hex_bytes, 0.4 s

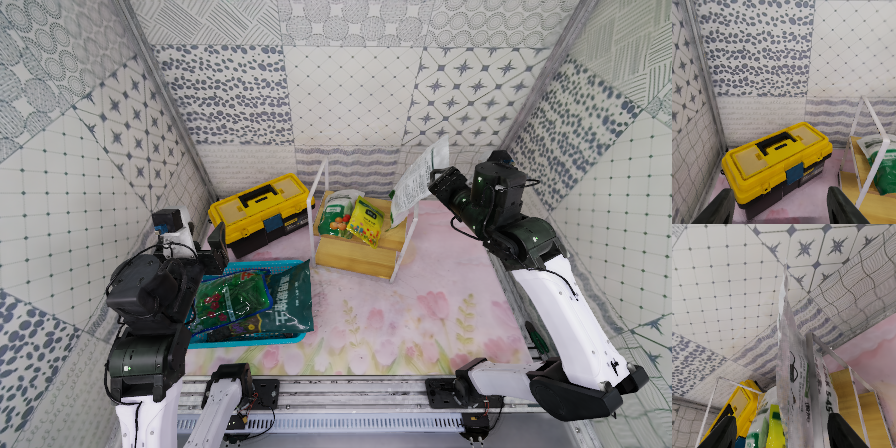R 254 421 476, -10 31 95, 75 64 -13, 55. L -252 428 336, 0 8 100, 100 -1 0, 60. Camera 878, 1 77 63, 100 -2 0

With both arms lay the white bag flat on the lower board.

7FA80281380080080065A800800800800800800587
